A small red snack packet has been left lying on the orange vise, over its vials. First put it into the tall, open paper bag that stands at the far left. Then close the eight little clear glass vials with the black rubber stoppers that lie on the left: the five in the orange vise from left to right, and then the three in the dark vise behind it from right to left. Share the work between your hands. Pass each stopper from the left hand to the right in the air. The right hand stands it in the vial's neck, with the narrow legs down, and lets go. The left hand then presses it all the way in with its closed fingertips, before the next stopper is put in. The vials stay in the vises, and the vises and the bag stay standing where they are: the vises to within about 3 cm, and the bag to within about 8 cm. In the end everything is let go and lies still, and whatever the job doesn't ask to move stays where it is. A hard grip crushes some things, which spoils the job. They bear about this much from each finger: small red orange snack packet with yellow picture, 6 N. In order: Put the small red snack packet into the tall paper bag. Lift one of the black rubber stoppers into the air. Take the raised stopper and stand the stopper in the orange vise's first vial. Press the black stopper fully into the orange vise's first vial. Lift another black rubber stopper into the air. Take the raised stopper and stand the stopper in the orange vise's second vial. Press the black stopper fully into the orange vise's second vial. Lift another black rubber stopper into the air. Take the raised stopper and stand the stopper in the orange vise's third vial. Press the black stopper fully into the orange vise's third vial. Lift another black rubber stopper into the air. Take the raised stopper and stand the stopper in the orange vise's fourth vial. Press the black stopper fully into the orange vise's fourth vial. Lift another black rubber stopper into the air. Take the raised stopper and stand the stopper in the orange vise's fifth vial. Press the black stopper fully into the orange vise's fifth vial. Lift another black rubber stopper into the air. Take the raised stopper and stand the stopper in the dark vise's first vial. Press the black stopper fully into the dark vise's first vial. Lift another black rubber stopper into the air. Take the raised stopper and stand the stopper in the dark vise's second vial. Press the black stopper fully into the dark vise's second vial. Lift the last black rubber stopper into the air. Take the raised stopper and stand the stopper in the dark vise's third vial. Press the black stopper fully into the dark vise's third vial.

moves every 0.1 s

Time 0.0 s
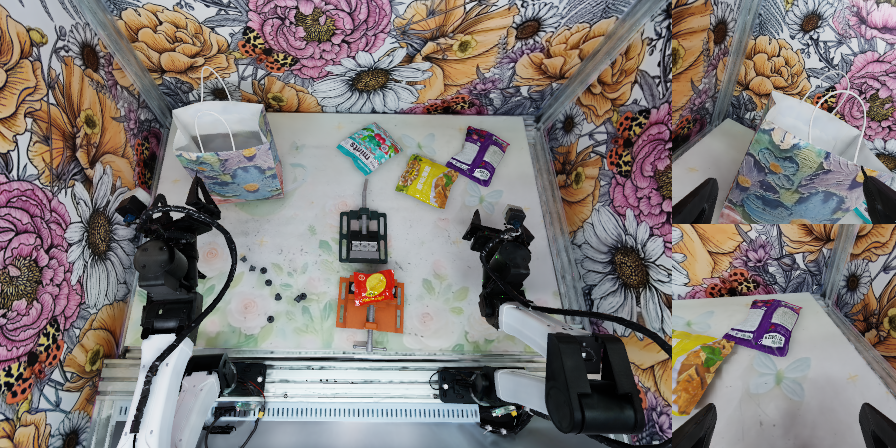C571 R592703330527528592596494473094 L417658325481506598590461520093

L512506493496505505500
L525511487492511509500
L535516480489515514500
L539520478487517516500
L539526479485518518500
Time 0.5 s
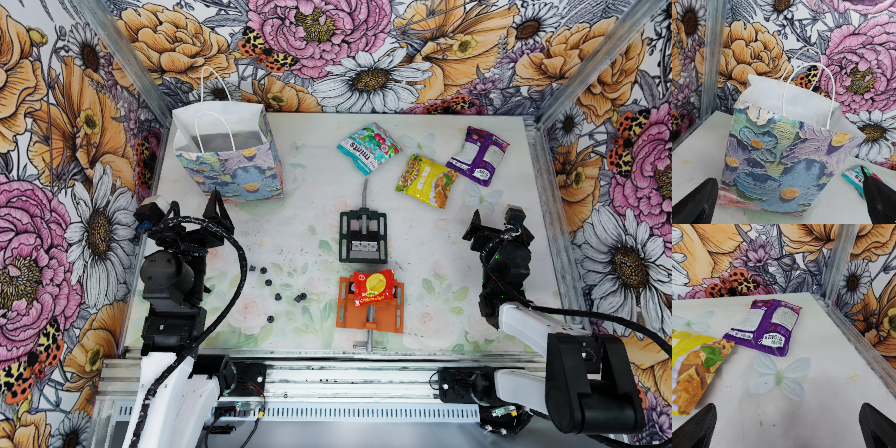C571 R592703330527528592596494473094 L427659319494511599595472509093

L538531479484518518500
L538532479483518519500
L538530479484517519500
L538527479485517519500
L536522480486516519500
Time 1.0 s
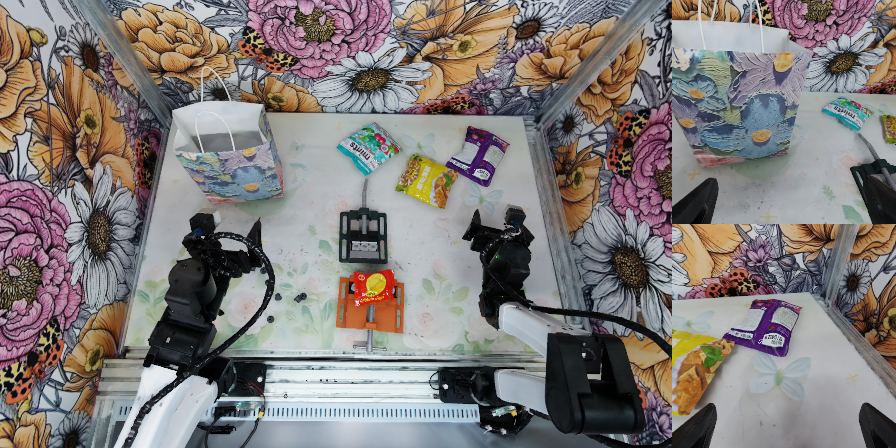C571 R592703330527528592596494473094 L445671310516531594599491486093

L533516481488515519500
L532512483489514519500
L532512485489514519500
L532515487488513519500
L532515488489513519500
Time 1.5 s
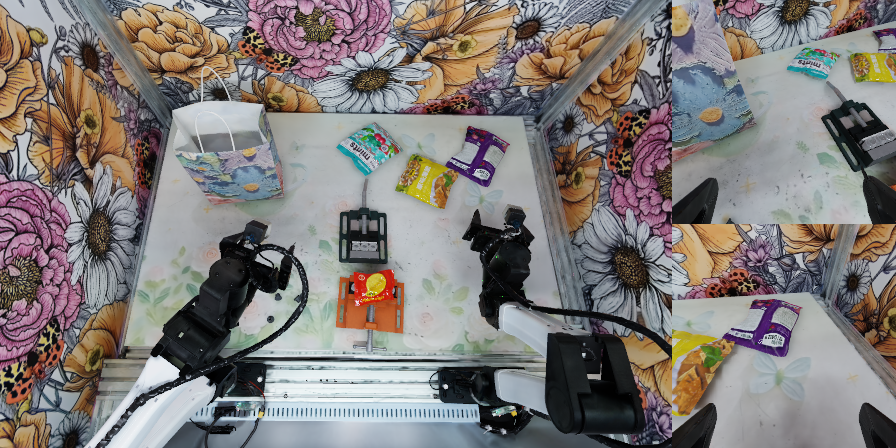C571 R592703330527528592596494473094 L462677303530550582592508462093

L532513488490514518500
L532512488490514518500
L532511489490514517500
L533510489491514517500
L533511490490515517500
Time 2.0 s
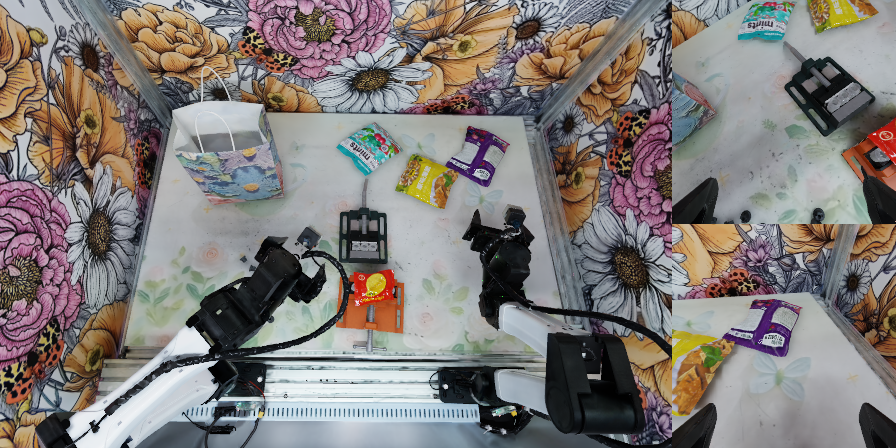C571 R592703330527528592596494473094 L478684298533568565578518440093

L534512489490515517500
L534511489490516517500
L535512487489517517500
L535513486489517517500
L535514485488517517500
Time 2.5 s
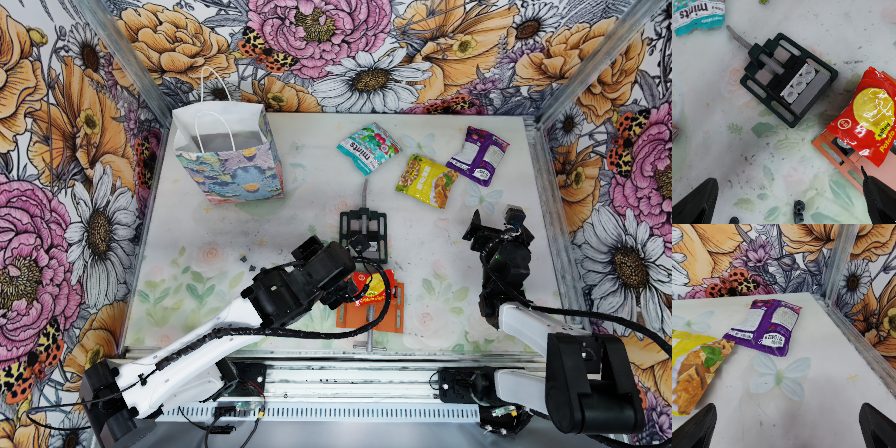C571 R592703330527528592596494473094 L494690294530583548559523423093

L535515484488518517500
L534517484487518517500
L533518484487518517500
L526523485487517517500
L517525487488516516500
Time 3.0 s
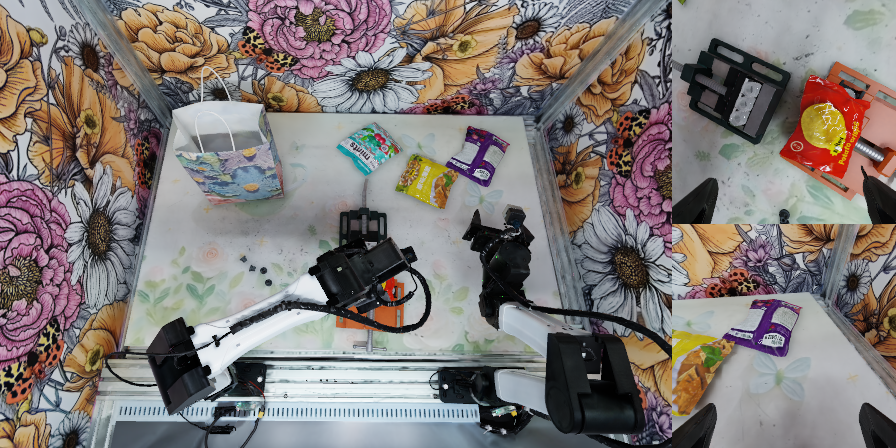C571 R592703330527528592596494473094 L510697290522593530537520409093

L509525489489514514500
L503516491492510510500
L502512492493509508500
L501511494494508507500
L502512495494507507500
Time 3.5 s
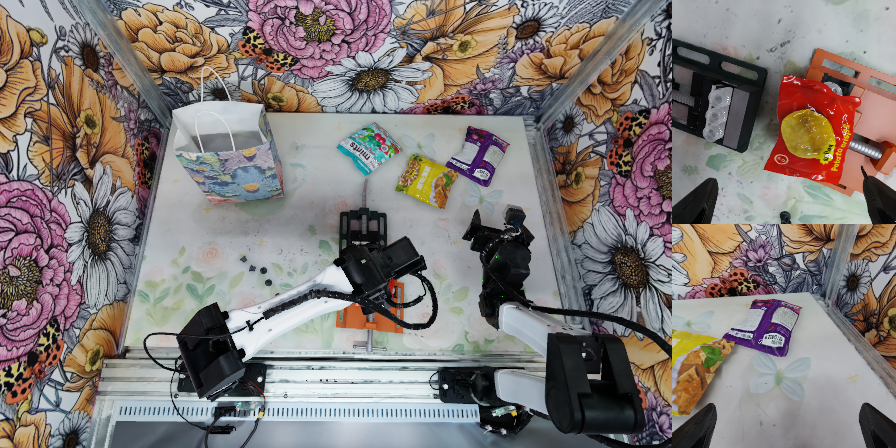C571 R592703330527528592596494473094 L513703289515597521525516405093

L501514495494506507500
L500513495495506507500
L500510496495506506500
L501509496495506505500
L501509496495505505500
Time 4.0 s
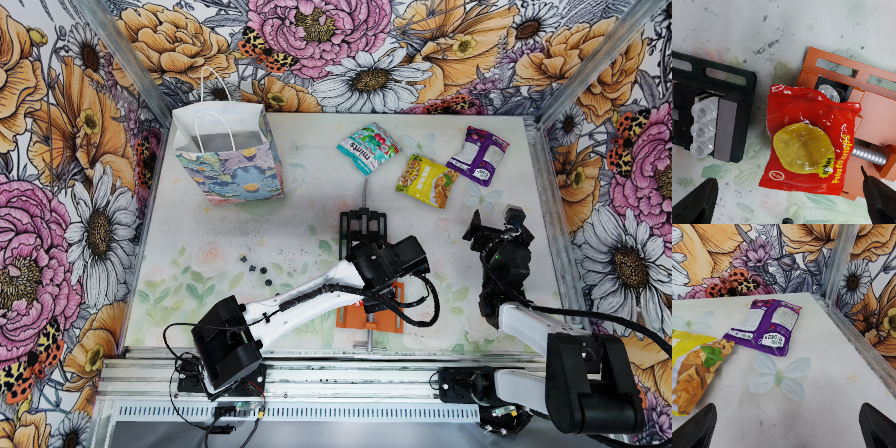C571 R592703330527528592596494473094 L515707289512598517519514403093

L499508495496504505500
L498506496497503504500
L497503496497502504500
L497502496497502503500
L497502496497502503500
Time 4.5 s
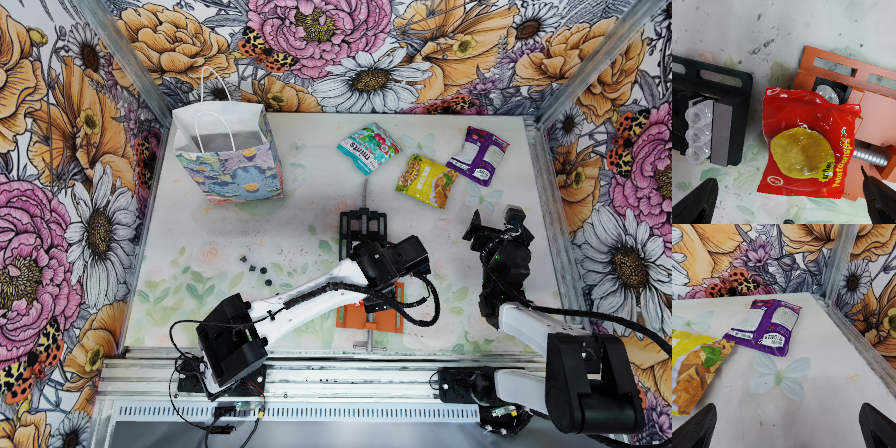C571 R592703330527528592596494473094 L515708288510598515517513402093

L497503496497502503500
L498503497498501503500
L498502498
L498501499
hold
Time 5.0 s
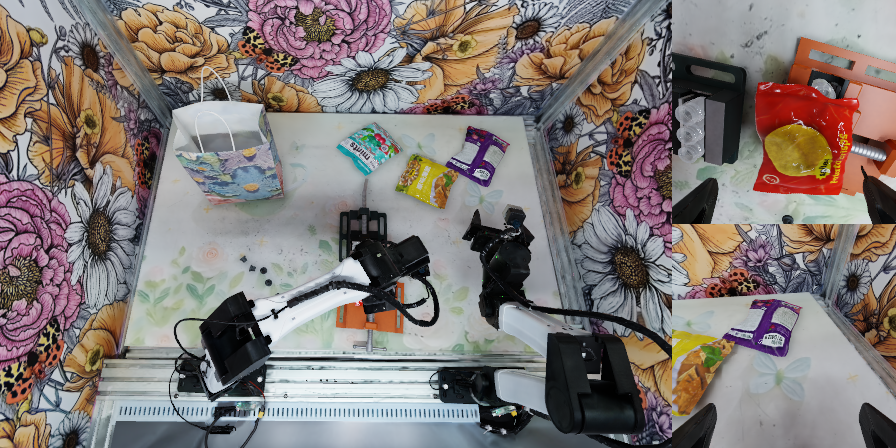C571 R592703330527528592596494473094 L514708288508599513516512402093

hold
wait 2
L504502496500502500500
L507504492500504501500
L507511492499503502500
L504517496498502504500
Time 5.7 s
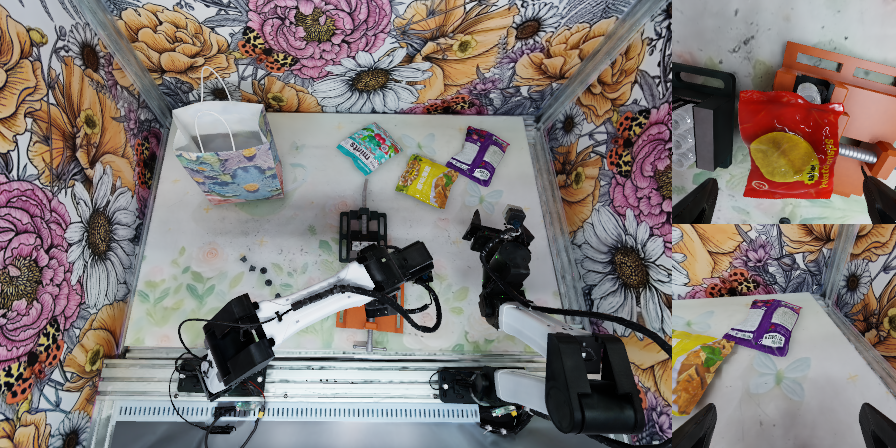C571 R592703330527528592596494473094 L516710285507599512512511401093

L501520500497500505500
L500518501498500504500
L499514501498500503500
L499507501
L499507502
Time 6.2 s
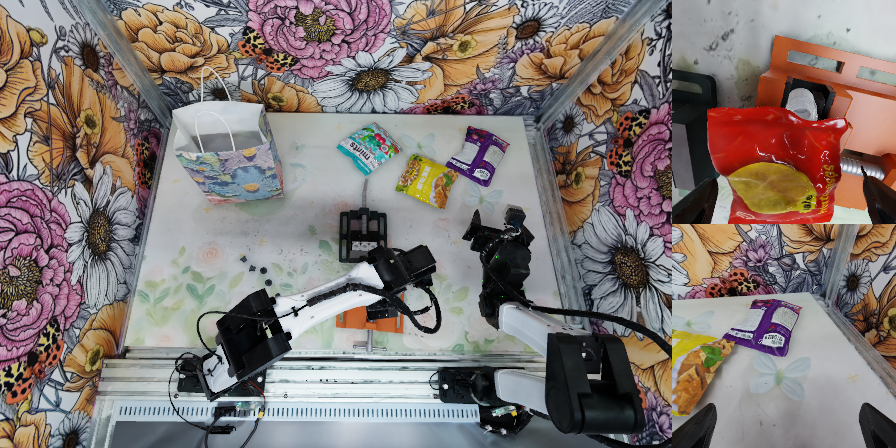C571 R592703330527528592596494473094 L516716284502600509511509401093

L499509502499499502500
L500511502
L500512502499499502500
L499510502499499502500
L500506502
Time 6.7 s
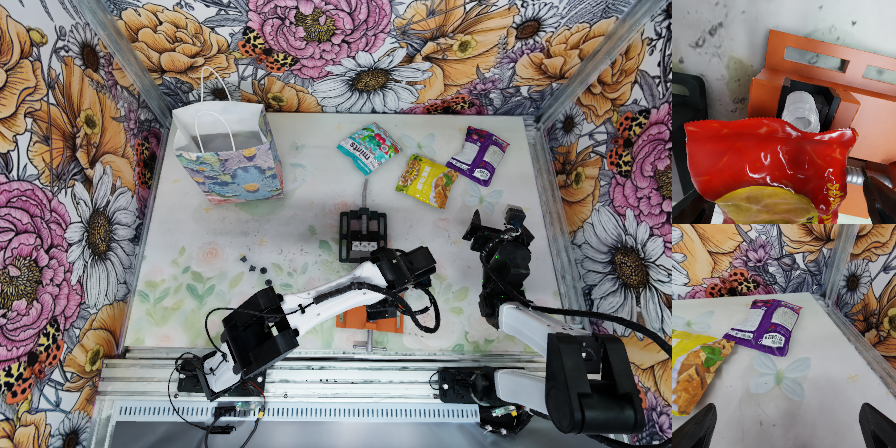C571 R592703330527528592596494473094 L516719284499600508510508401093

L500503503
L500502503
L500501503
L500502502
L500502502
L500502502
L500501502
L500500502
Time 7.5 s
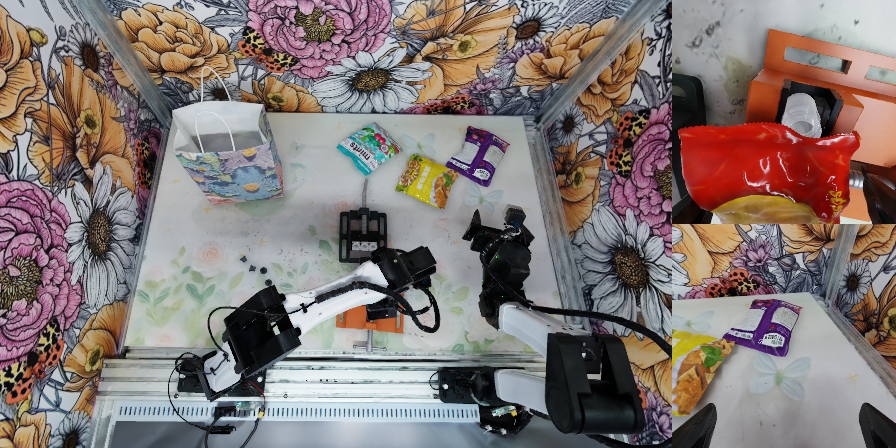C571 R592703330527528592596494473094 L516719284499600507510507401093

L500500502
hold
L501500501500500500475
L501500500500500500475
L500500500500500500487
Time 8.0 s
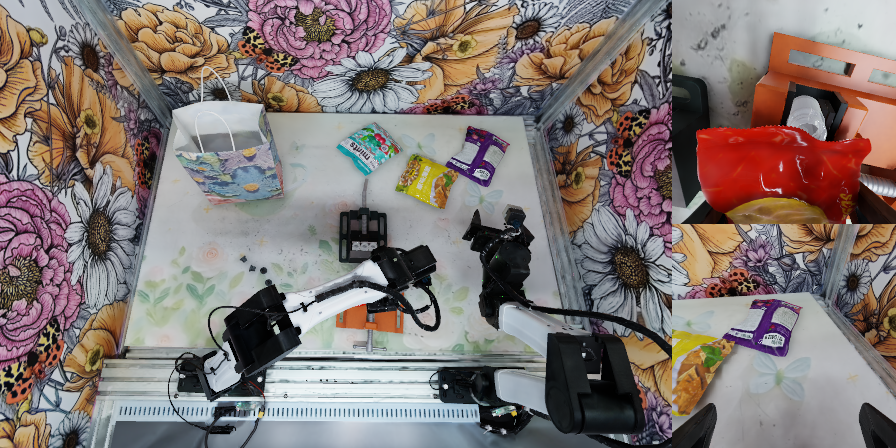C571 R592703330527528592596494473094 L516719285499600508511508401070

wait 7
L499489499501500498500
L499478499503500495500
L497458502506493492500
L496439506509487490500
L487433519511481488500
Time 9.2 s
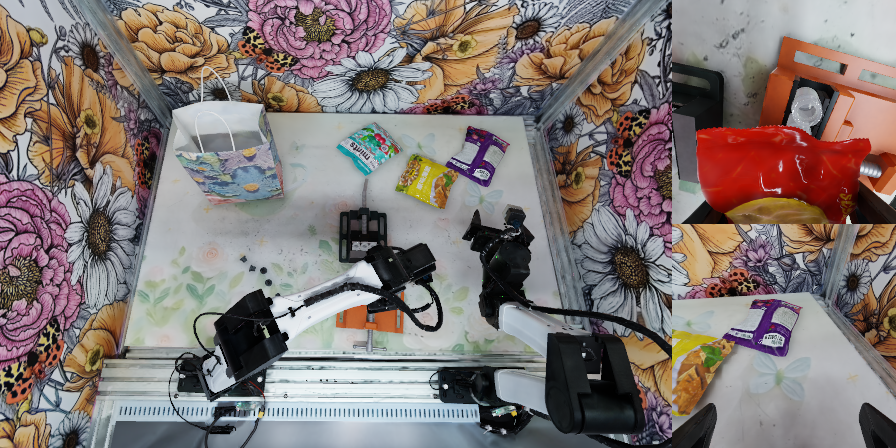C571 R592703330527528592596494473094 L516711285505599511517510402069

L477436531511478488500
L466444541511476490500
L463449545512475491500
L464451543512476491500
L467450541513477490500
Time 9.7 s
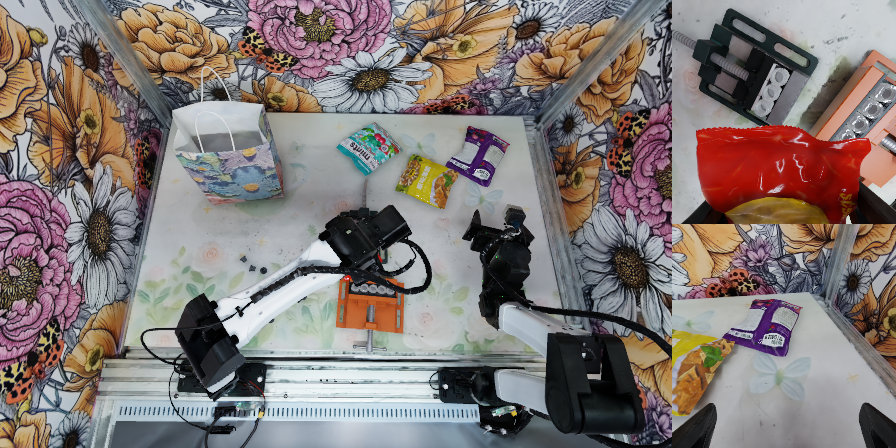C571 R592703330527528592596494473094 L504695301511596524547516413069

L467447542513478490500
L467445543514478489500
L467445543514477489500
L466446541514477490500
L466446541514477490500
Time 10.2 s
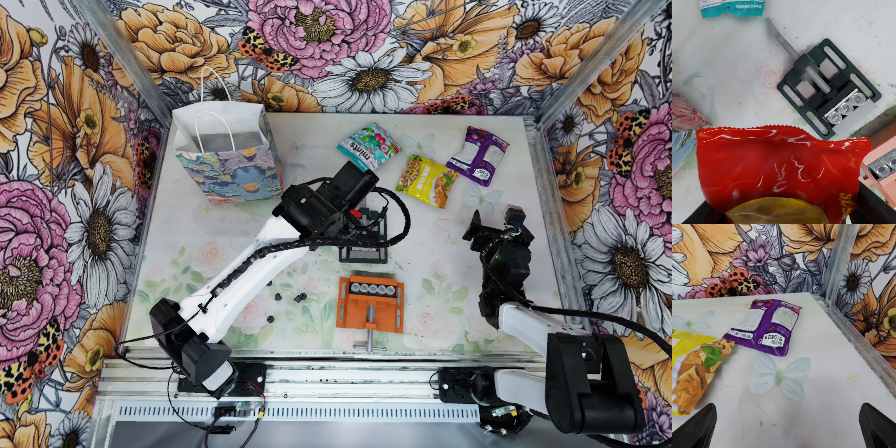C571 R592703330527528592596494473094 L492679319512591539572519433069

L465446541514477490500
L464448541513477490500
L464450541513477490500
L464456541512477491500
L464464541510477492500
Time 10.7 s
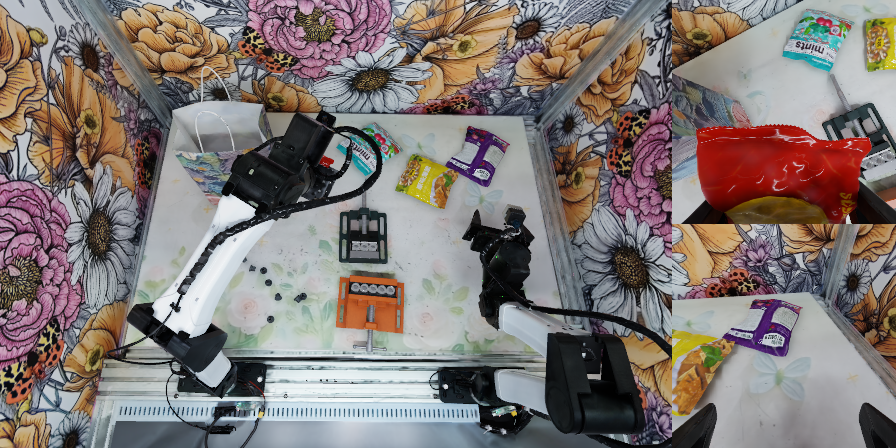C571 R592703330527528592596494473094 L478660336511582557591515460069

L465472537508479493500
L465476532508480494500
L468479526507483495500
L467481524508483495500
L465482525508483494500
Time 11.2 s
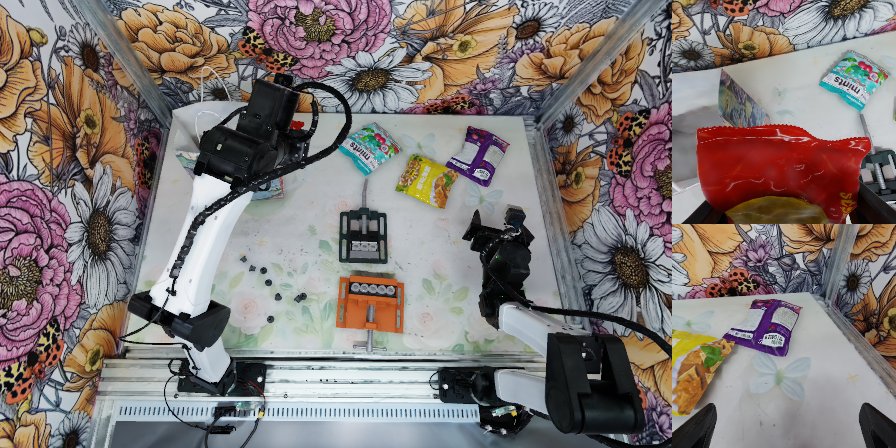C571 R592703330527528592596494473094 L465653348503577564598510483069

L464484524508484494500
L463484526510484494500
L462485525510485494500
L464486525511486494500
L463489524509490496500
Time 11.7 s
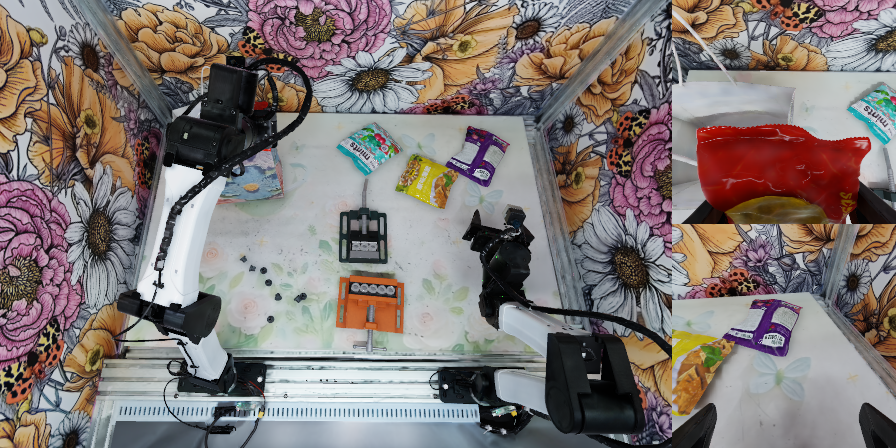C571 R592703330527528592596494473094 L449651356495573568600504504069

L464491523507494498500
L467491522506498498500
L479492519505501499500
L485490516506503500500
L489488514506503500500
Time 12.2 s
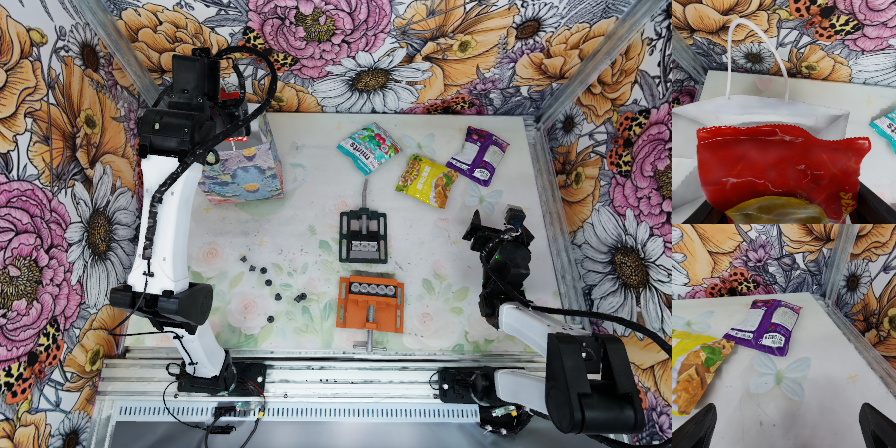C571 R592703330527528592596494473094 L436652361492573568600502509069

L488487514506503500500
L487488514506502501500
L489491512505502501500
L492492510504502501500
L493490510505502501500
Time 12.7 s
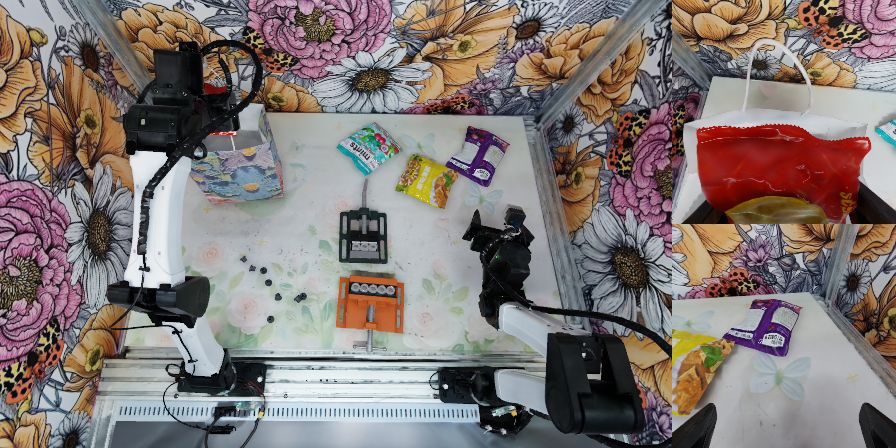C571 R592703330527528592596494473094 L431651364493572569600501509069

L493490509504502501500
L493492507504501501500
L494492507504501501500
L496494505503501501500
L499494505503501501500
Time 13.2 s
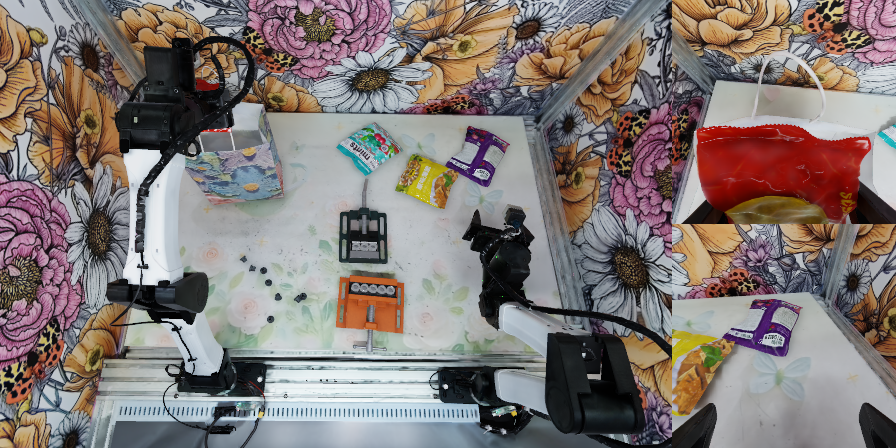C571 R592703330527528592596494473094 L429650365493571570600501509069

L500494505503501501500
L500493505503501501500
L500493505503501501500
L500493504503501501500
L500494503
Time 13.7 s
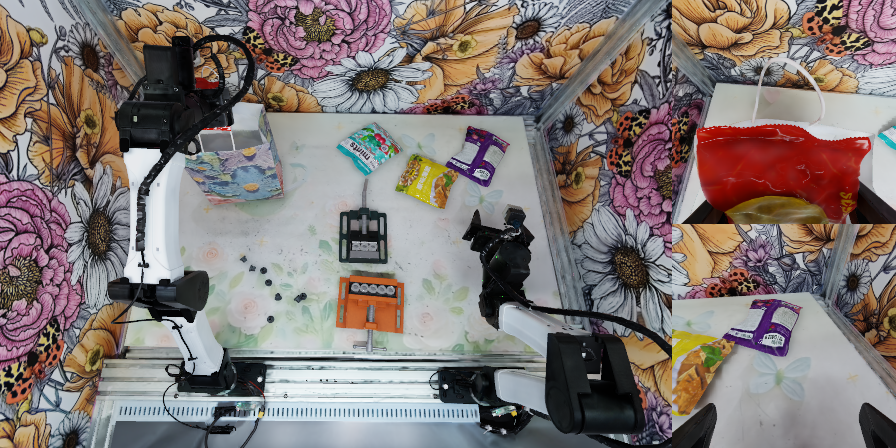C571 R592703330527528592596494473094 L429650366493571571600502508069

L500496502
L500496502
L500498502
L500498502
L500498502
L500498502
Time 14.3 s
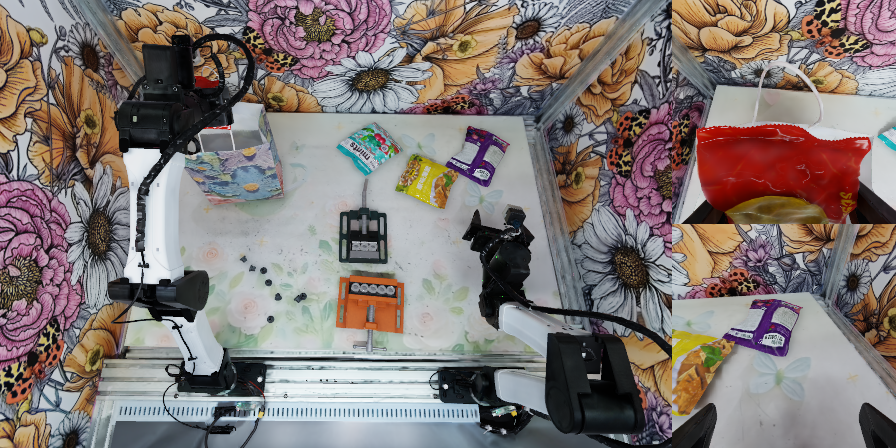C571 R592703330527528592596494473094 L429649366493570571600502508069

hold
hold
hold
hold
hold
hold
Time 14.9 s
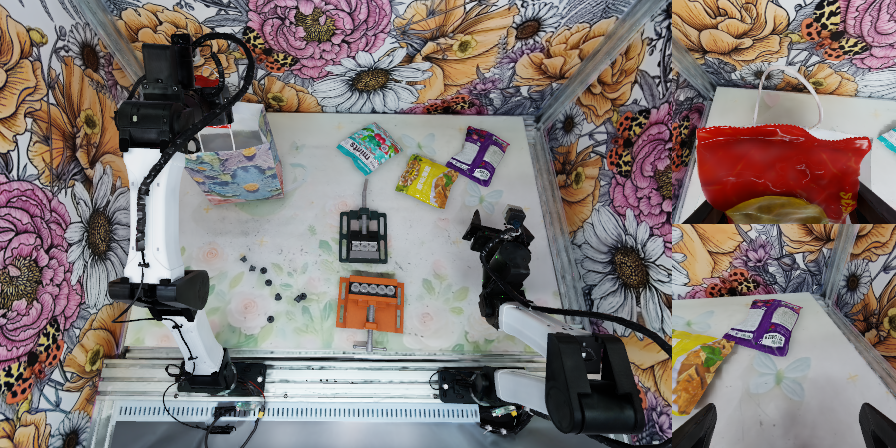C571 R592703330527528592596494473094 L429649367493569572600502508069

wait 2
L500515499495500499500
L500531499490500499500
L500533499489500499500
L499543498485500498500
L499544495484500498500
L499542493484499498500
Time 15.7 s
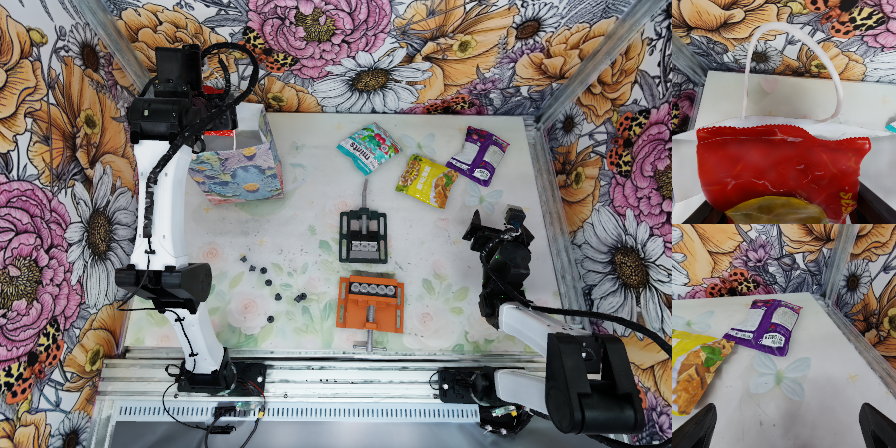C571 R592703330527528592596494473094 L429659368494577564600502507069

L499529492488499499500
L500524491490499499500
L500520491491499499500
L500520492491499499500
L500523492490499498500
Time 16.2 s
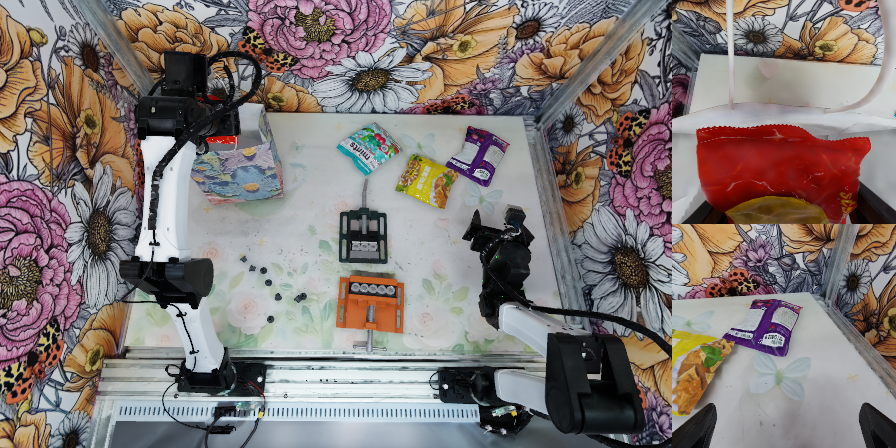C571 R592703330527528592596494473094 L429666368494582558600502507069

L500523492491499498500
L499519492492499498500
L499516492492499499500
L499516492492499499500
L499516492492499499500
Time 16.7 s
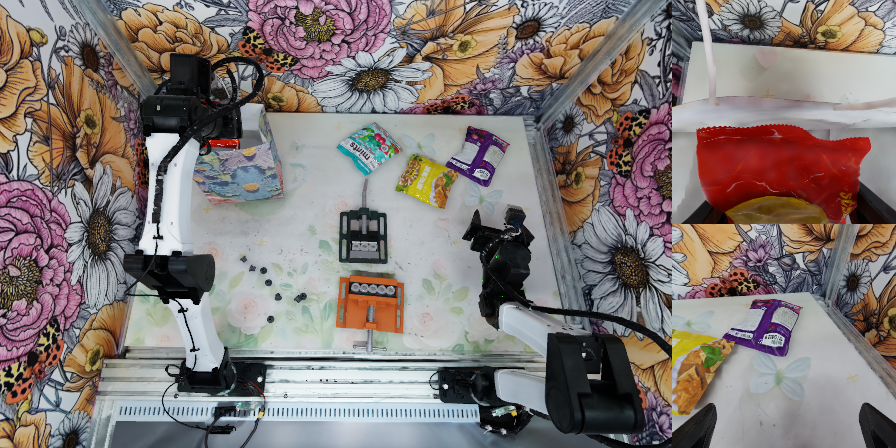C571 R592703330527528592596494473094 L429671368495585553600502506069

L499513491493499499500
L499509491495499499500
L499506492496499499521
L499506492496499499521
L499505493496499499512
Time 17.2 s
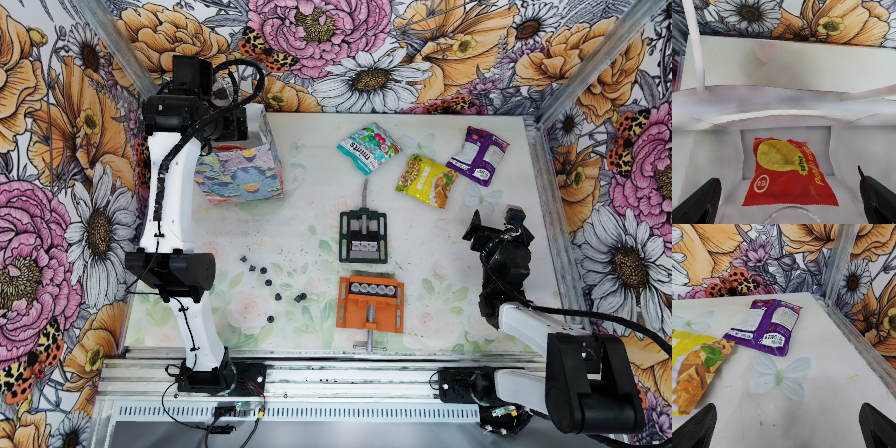C571 R592703330527528592596494473094 L429672367495586551600502506089

L499505493496499499500
L499505493496499500500
L500504494
L500502496
L500501498
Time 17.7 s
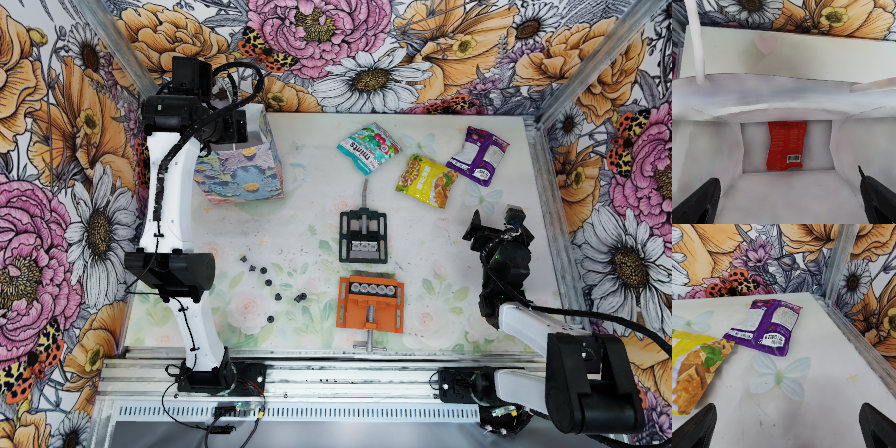C571 R592703330527528592596494473094 L428673366495587549600501507090

hold
hold
L501499502
L501500502
hold
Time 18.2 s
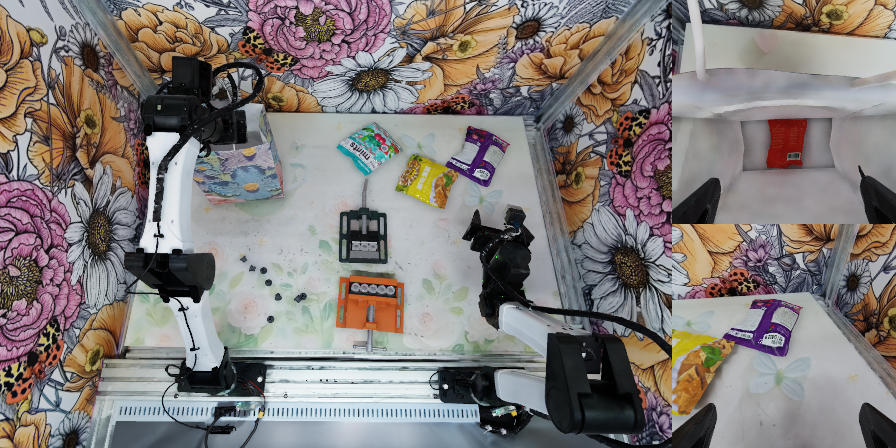C571 R592703330527528592596494473094 L428673365495588548600501507090

L501501502
hold
hold
hold
L501498500
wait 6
L500480499507500500500
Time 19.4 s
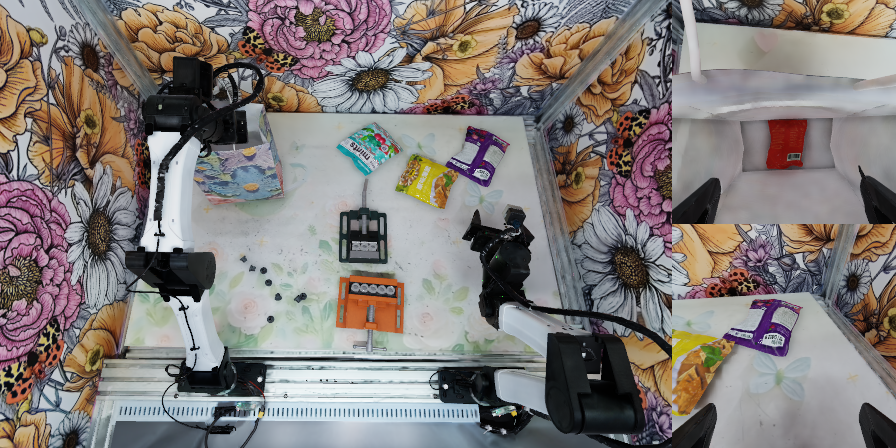C571 R592703330527528592596494473094 L428674366495588548600501507090

L500462499513500501500
L500444497518500501500
L500428496523500502500
L503440482517500501500
L508461468509499500500
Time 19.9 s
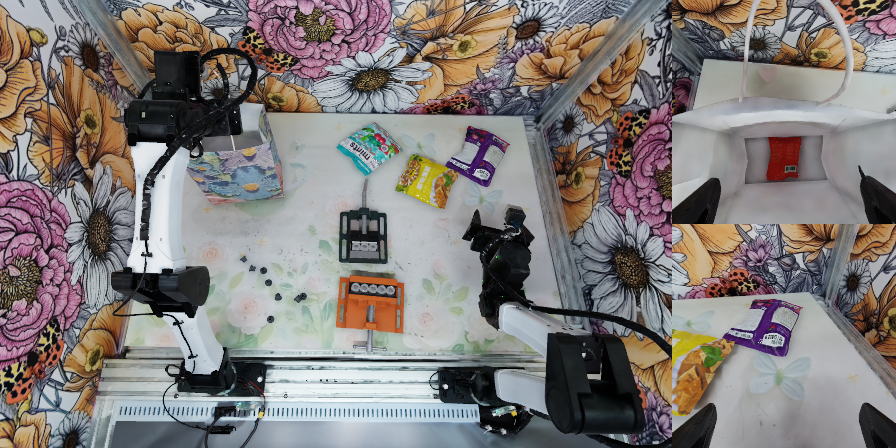C571 R592703330527528592596494473094 L429658363496578562600500507090

L511482458501499499500
L509490469
L508492469499499499500
L508494465498498499500
L509496456496498499500
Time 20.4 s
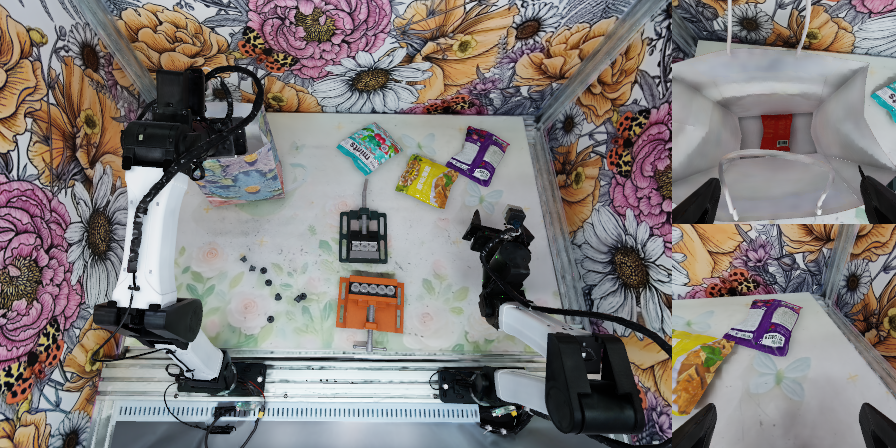C571 R592703330527528592596494473094 L434657350498581559600498507090

L508492463
L507495461498499499460
L506503458496498499460
L507509453494499499460
L506505464496499499477
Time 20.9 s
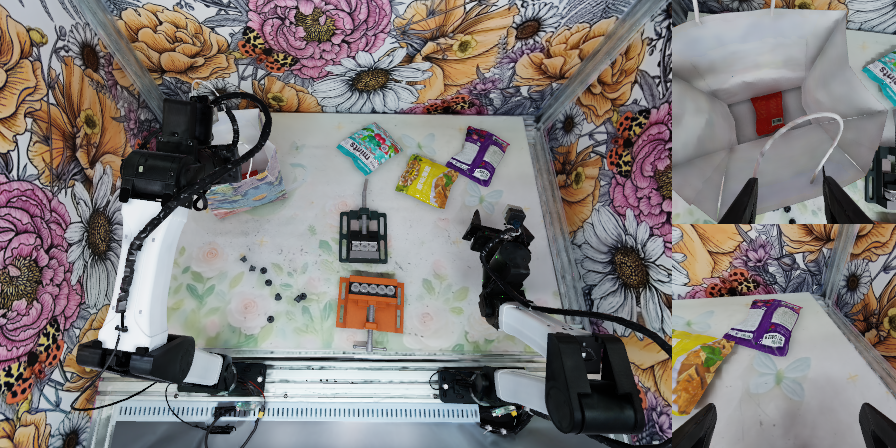C571 R592703330527528592596494473094 L439657336500583556600496506036

L505508464497499499487
L505514463496498498500
L506521458495498498500
L505511469498499499500
L504512471498499498500
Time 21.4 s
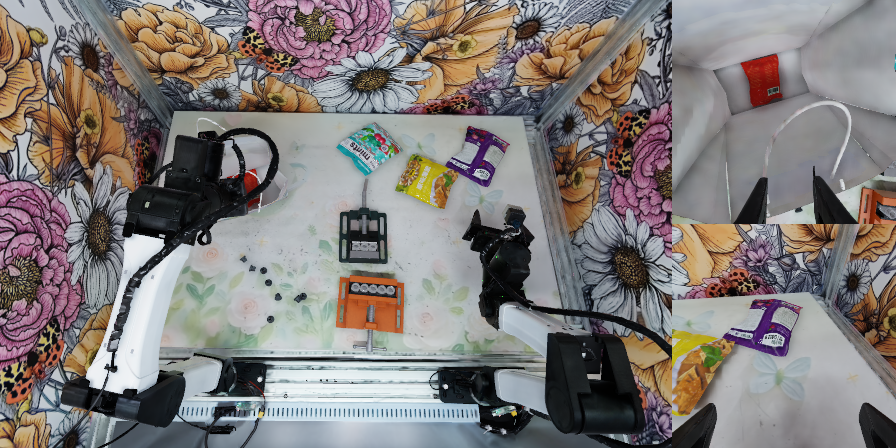C571 R592703330527528592596494473094 L442664322502587550600494507029

L504516471498498498500
L505524465496499498500
L504517473498499498500
L504515474499499498500
L505517473499499497500
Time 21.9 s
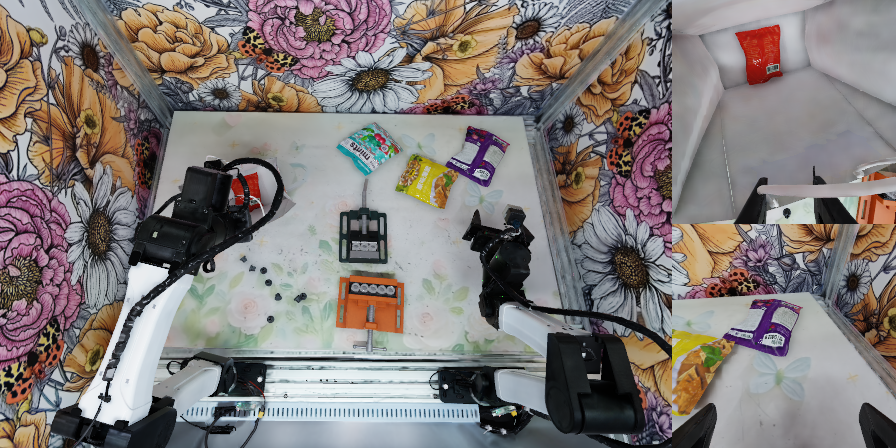C571 R592703330527528592596494473094 L444672310503589545599492507029

L507524466497499497500
L505517473498499498500
L505517474498499497500
L505520472497498497500
L506526465495499497500
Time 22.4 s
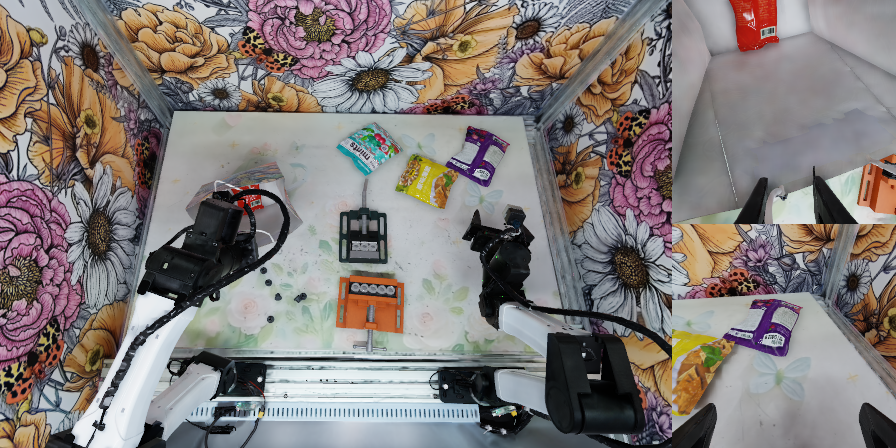C571 R592703330527528592596494473094 L446681298506591541599490507029

L505519472496499498500
L504519473497499498500
L504522471496498497500
L505528464495498497500
L503520472496498498500
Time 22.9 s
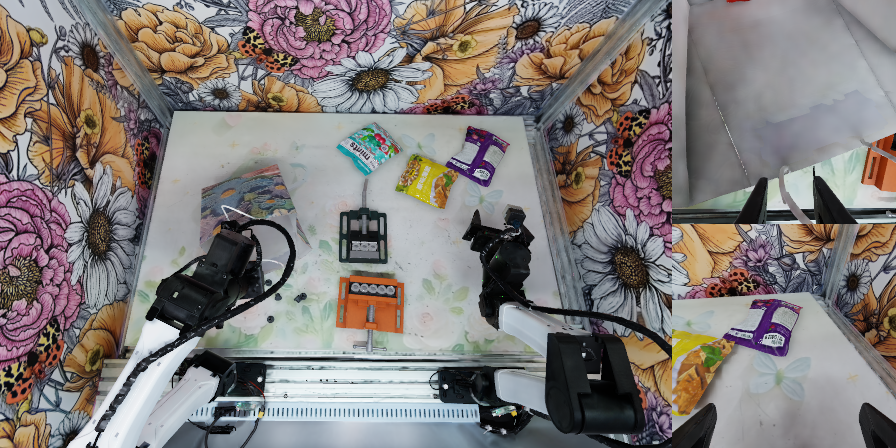C571 R592703330527528592596494473094 L449690286509593536599487507029

L504520472496498498500
L504523471495498498500
L503529464494498498500
L501522472496498499500
L501524475496497498500
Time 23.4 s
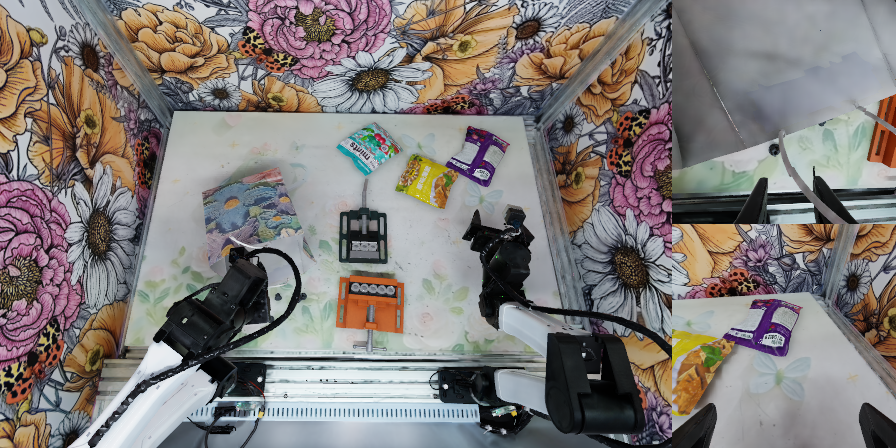C571 R592703330527528592596494473094 L452699275513594531599485506029

L501529476495496498500
L501537472494497499500
L500527479495497499500
L499525489496497498500
L499525496497497498500
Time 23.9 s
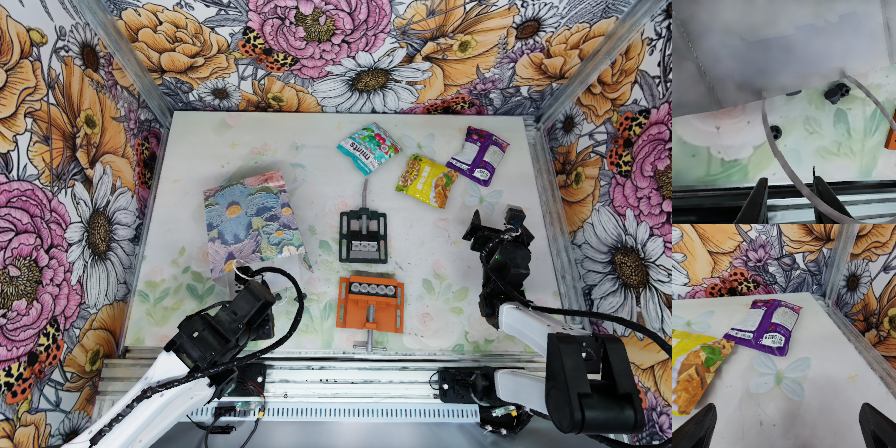C571 R592703330527528592596494473094 L453709267514595526598483508029

L498528497497498499500
L499524497497499499500
L499518499
L499516500499499499500
L498515499
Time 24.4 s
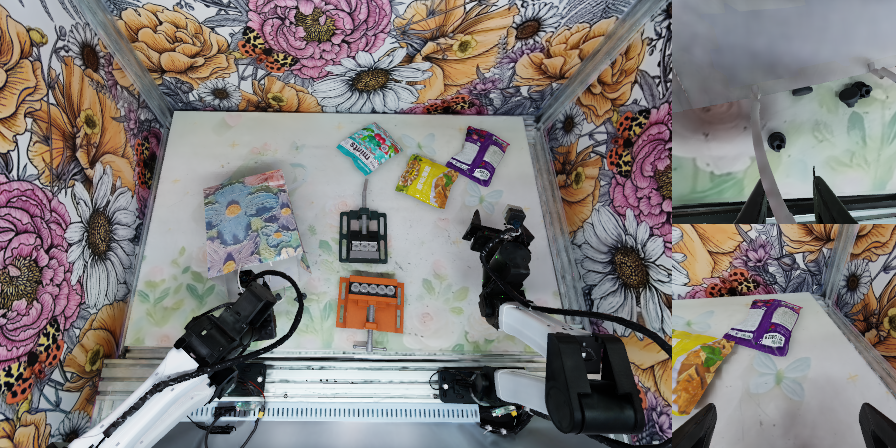C571 R592703330527528592596494473094 L453717267516596524598481510029

L498514498498500500500
L497513498496500502500
L497513498494500503500
L497513497493500505500
L496509496495501504500
